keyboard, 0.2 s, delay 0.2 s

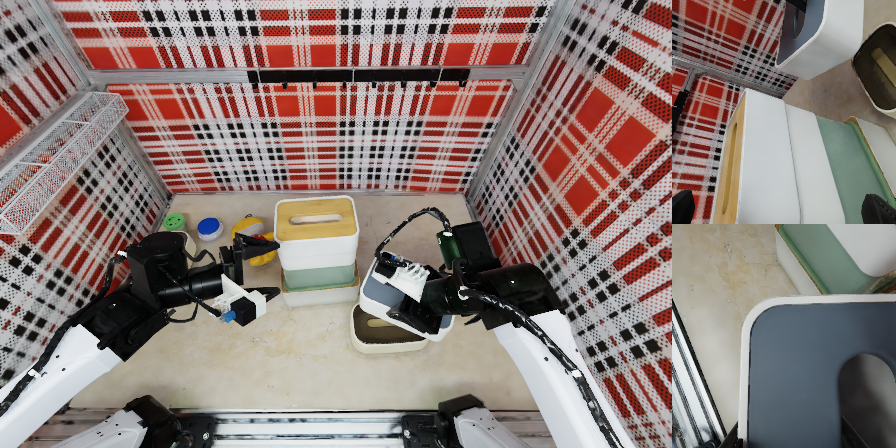R 115 535 244, -52 81 27, 44 -2 90, 47. L -123 483 288, 88 27 38, -8 89 -46, 94. Camera 795, 0 77 64, 100 1 0

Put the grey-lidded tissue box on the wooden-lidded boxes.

R> a15 r10 s11 q3 x46 L> f4 s5 i3 e1
